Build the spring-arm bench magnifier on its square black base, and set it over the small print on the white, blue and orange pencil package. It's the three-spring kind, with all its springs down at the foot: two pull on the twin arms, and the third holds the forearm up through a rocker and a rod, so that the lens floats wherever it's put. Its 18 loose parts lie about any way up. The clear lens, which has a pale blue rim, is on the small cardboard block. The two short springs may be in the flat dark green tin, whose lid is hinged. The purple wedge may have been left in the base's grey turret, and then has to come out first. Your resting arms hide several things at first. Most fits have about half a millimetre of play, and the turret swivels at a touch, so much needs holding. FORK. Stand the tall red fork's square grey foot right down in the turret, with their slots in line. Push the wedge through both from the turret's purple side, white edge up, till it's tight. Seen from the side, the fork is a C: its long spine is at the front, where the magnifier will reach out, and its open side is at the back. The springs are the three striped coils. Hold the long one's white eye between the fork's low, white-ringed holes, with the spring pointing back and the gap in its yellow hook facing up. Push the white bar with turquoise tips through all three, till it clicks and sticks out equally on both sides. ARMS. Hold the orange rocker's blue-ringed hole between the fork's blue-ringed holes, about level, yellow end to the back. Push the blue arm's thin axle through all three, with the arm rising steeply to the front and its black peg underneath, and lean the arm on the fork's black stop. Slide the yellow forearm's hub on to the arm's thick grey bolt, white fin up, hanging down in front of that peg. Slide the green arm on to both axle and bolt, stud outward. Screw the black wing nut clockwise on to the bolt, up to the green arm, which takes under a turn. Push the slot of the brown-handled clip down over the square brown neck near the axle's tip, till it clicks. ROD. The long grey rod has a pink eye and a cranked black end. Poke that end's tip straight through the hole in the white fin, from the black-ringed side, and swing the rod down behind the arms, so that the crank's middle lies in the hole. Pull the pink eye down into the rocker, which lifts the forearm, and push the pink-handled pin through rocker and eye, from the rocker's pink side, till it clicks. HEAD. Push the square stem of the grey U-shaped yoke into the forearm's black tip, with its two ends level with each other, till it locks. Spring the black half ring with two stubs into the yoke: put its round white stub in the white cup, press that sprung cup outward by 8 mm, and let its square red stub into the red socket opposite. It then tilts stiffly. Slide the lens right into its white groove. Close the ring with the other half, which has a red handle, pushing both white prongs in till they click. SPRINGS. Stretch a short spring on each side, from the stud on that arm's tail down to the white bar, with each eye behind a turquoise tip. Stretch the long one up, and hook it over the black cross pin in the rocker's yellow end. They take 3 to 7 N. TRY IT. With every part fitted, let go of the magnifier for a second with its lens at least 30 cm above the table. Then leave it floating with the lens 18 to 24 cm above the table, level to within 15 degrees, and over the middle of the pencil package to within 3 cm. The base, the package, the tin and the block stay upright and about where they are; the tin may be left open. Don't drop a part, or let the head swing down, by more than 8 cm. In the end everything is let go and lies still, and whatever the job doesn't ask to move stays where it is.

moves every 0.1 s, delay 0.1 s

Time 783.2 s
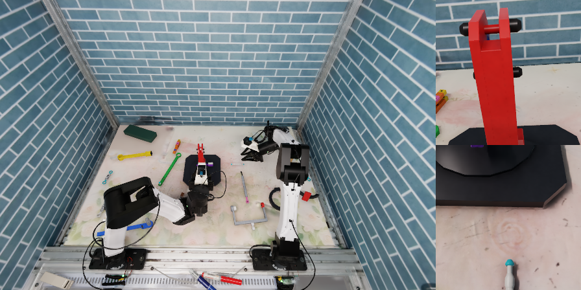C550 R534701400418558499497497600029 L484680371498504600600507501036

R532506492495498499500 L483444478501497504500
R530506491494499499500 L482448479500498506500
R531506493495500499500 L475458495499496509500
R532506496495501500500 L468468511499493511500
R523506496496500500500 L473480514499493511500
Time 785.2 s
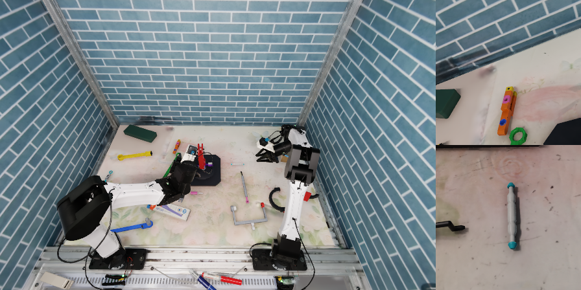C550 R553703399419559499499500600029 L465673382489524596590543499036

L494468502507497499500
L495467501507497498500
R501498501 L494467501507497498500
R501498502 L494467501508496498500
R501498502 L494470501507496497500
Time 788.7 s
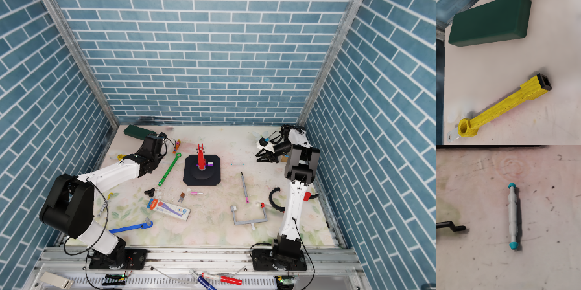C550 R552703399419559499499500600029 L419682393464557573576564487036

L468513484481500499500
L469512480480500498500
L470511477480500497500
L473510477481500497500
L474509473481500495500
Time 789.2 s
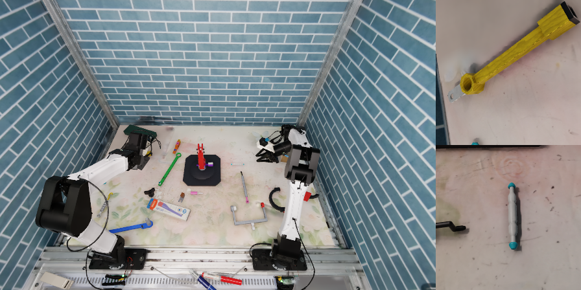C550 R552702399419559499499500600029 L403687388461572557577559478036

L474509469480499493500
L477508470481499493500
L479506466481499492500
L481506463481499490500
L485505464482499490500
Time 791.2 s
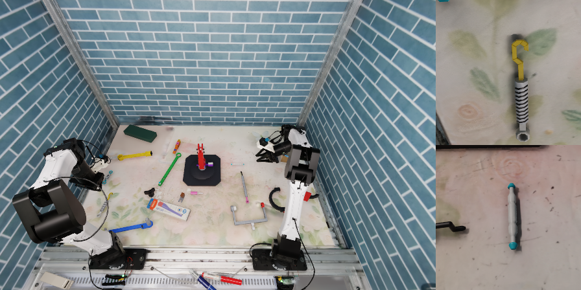C550 R552702399419558499499500600029 L374689347492600501598508480036

L506494486496498493500
L505493486496497493500
L506494487496498493500
L508495489496499494500
L510497491496501494500
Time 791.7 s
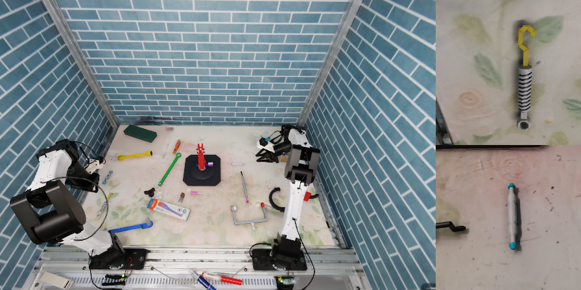C550 R552702399419558499499500600029 L372688345494600501599506485036

L511498492497501494500
L510498493497501495500
L510498493497501495500
L508498493497501496500
L506498495498500497500
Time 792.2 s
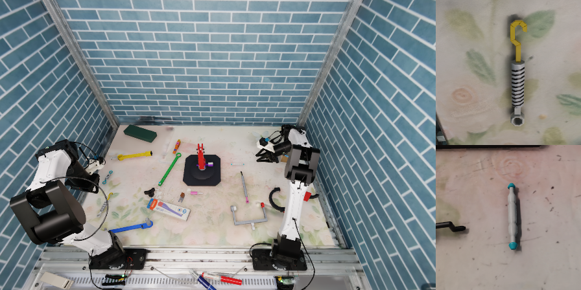C550 R552702399419558499499500600029 L373687344497600499599503484036

L504499497
L502499498
L501500500
hold
hold
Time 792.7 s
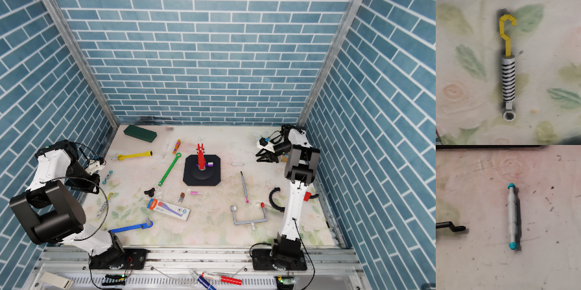C550 R552702399419558499499500600029 L374687343499600498599501484036

hold
R496503503 L497511506502500502500
R492505505501501499500 L494523511504500503500
R489507508 L492533515505500504500
R486509508501502499500 L491540517506499505500
R480511504 L495542511504499503500
R477513500 L500545503500499501500
R477512498498500501500 L502540499
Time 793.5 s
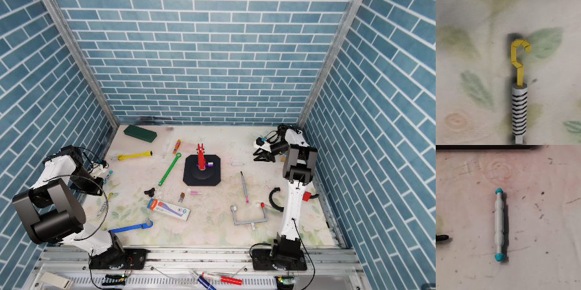C550 R548704401420560501500498600029 L373697345496600503599504484036

R478511498 L501533500
R482510499 L500527502
R485510497 L499524502
R487508498 L500525500
R488507498 L500525499
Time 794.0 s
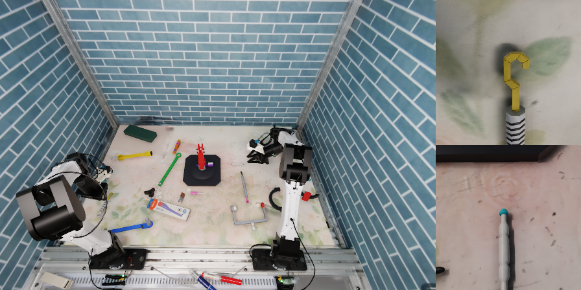C550 R541707401419559500499499600029 L374706345496600503599504485036

R489508499 L500526499
R489509499 L500526499
R489510498 L501526496497500500500
R489510498 L503526493496499499500
R489510498 L502521494497499499500
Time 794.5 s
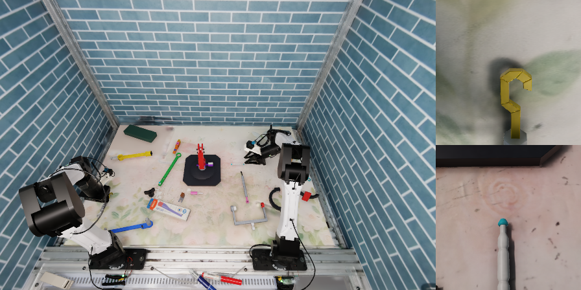C550 R538710401420559501500498600029 L374712345497600502599504485036

R489510499 L502516495
R490511498 L501511496
R491511498 L502511496
R492510498 L502511495
R493510497 L502511494497500499500
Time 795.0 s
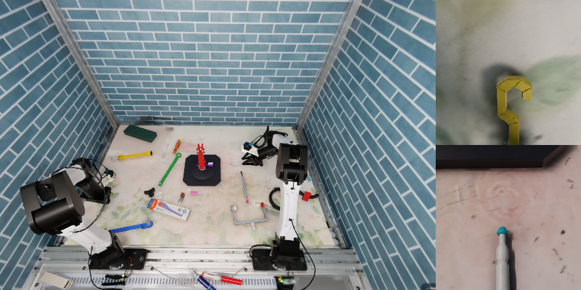C550 R535712401420559501500498600029 L374714345497600502599504485036

R493511495498500501500 L502509495497500499500
R493512494 L501505497
R494510494 L500502499
R495508495
R496507496
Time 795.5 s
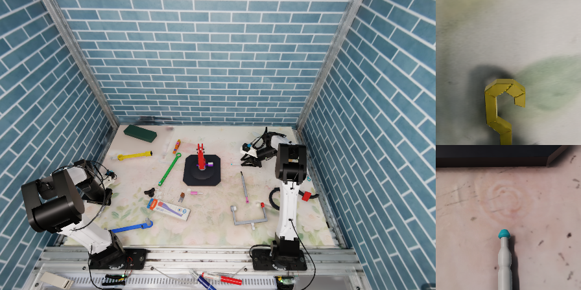C550 R534714400419559501500498600029 L374716344498600500599502485036

R496506496
R496506496
R496506496
R497505496
R498503498
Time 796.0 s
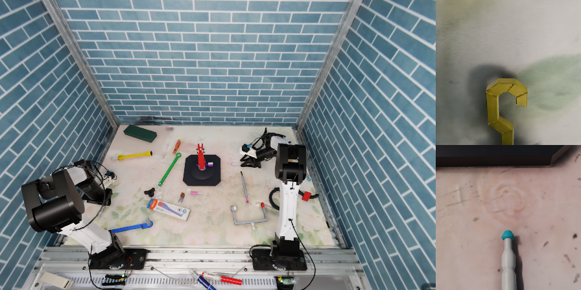C550 R533715400419559500500499600029 L374716343497600500599503485036

R500502499
hold
hold
R500501500499500500470 L500500499500500500469
R500501499499500500470 L500500499500500500469
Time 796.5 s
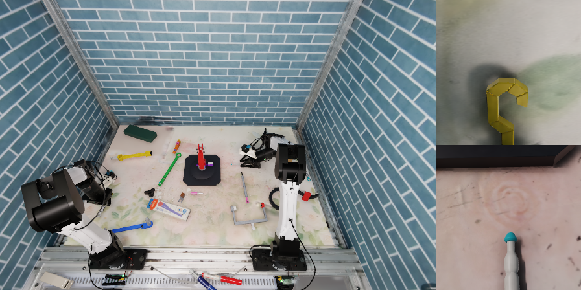C550 R533715400419559500500499600020 L374716343497600500599503485028

R500501500499500500488 L500500499500500500485
R500501500499500500494 L500500500500500500495
R500501500499500500494 L500500500500500500495
R500501500499500500494 L500500500500500500494
hold
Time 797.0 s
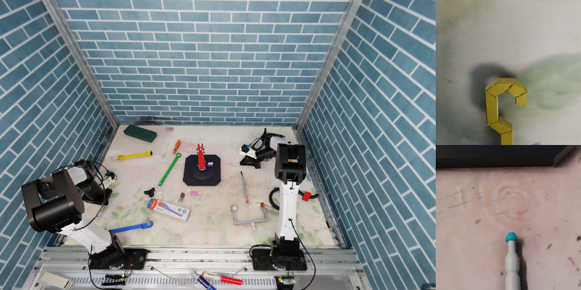C550 R533715400419559500500500600006 L374717343497600500599503485012

hold
hold
hold
R500502500
R500503499
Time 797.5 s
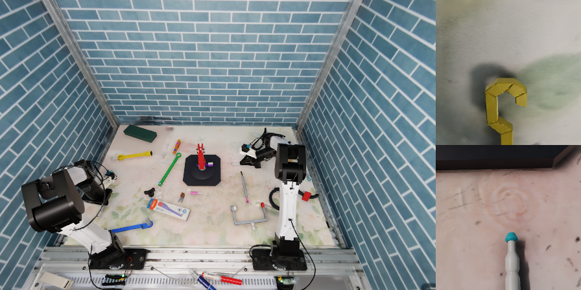C550 R533715400419559500500500600006 L374717343497600500599503485012

R500503499
R500503499
R500503499
R500503499
R500502499
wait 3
R500491500 L500490500
R500482499 L500480500
R500466499 L500465500
R500452501 L498451503
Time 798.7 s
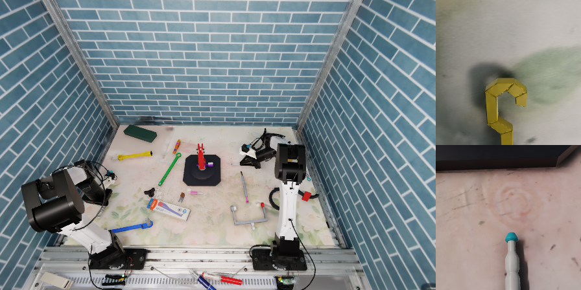C550 R533714399419559499500502600006 L375715342498600498599501485012

R498451506509499499494 L499458518508496501490
R495454510516498499494 L502473528511493499490
R492460513521498498494 L506488535513491497490
R491468515523497498494 L507493543516490496490
R488469513526497498494 L506493553519490495490
